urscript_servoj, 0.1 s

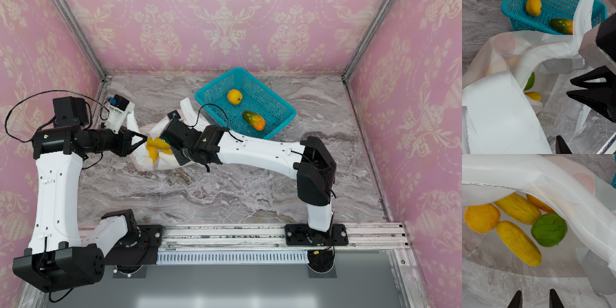R joints 67 109 94 -40 22 27, 245 121 179, 54 34 -77, 54 -84 1, 22. L joints 11 56 64 -67 39 28, 228 239 260, 51 -54 -67, -54 -81 25, 27. Camera -164 -15 872, 48 -1 -88, -1 -100 1
servoj([1.1749, 1.9061, 1.6411, -0.7000, 0.3857, 0.4749]) # right
rq_move(195) # right
servoj([0.1902, 0.9776, 1.1116, -1.1722, 0.6843, 0.4839]) # left
rq_move(182) # left

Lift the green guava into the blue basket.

servoj([1.2162, 1.8891, 1.3992, -0.4412, 0.4567, 0.5073]) # right
rq_move(90) # right
rq_move(206) # left
